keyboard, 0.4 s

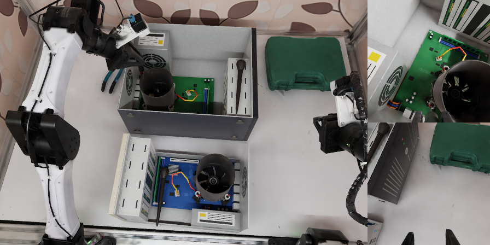R 299 599 269, -12 72 68, 99 1 16, 29. L -139 659 486, 66 73 14, 31 -10 -95, 17. Camera 857, -2 91 41, 100 2 0

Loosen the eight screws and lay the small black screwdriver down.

R> x1 L> w1 x17
